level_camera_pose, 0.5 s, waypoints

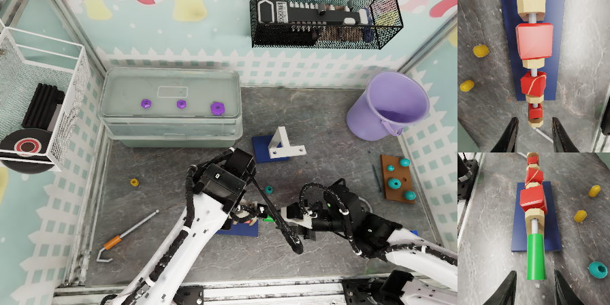R 196 668 83, -80 59 7, 9 2 100, 38. L 12 613 97, 0 100 1, -10 1 -99, 31. Camera 750, 6 91 40, 100 -7 0
R549667271420559507509502600038 L503653274500600501490501401031

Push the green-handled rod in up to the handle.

R543666272418557505506500600039 L503653274500600500491500400032
